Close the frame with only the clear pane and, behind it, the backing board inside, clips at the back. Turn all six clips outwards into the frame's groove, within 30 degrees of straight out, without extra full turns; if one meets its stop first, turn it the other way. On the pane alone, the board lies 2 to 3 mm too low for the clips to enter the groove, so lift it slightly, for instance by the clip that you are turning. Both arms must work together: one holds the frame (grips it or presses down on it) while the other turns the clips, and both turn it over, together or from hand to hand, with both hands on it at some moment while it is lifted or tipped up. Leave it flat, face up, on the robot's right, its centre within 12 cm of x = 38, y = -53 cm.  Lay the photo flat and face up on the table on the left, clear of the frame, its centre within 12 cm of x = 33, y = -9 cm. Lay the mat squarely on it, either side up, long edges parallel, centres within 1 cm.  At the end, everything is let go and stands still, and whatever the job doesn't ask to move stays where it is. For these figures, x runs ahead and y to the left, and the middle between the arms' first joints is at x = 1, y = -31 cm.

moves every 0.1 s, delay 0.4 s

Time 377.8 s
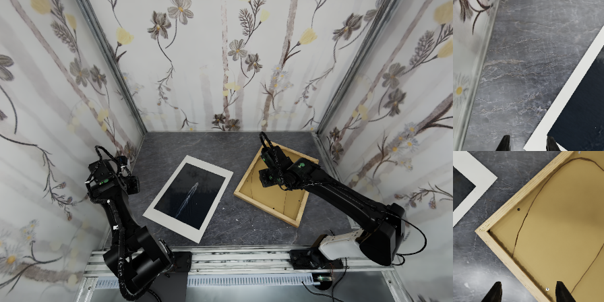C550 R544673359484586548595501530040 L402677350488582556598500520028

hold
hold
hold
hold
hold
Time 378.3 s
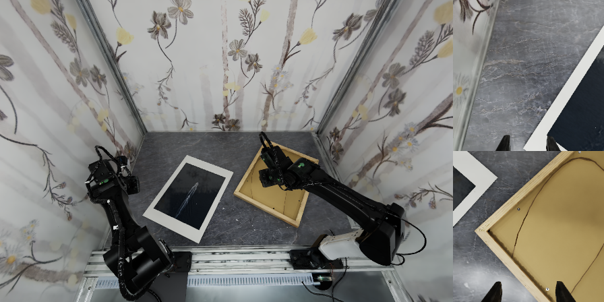C550 R544673359484586548595501530040 L402677350488582556598500520028

hold
hold
hold
hold
hold
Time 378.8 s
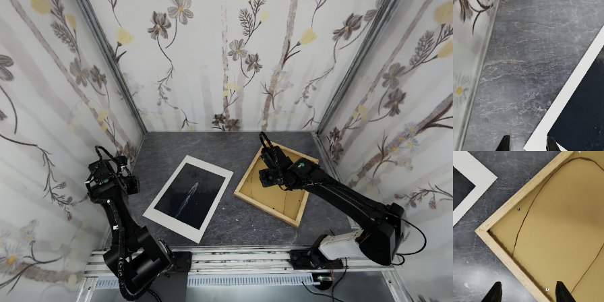C550 R544673359484586548595501530040 L402677350488582556598500520028

done
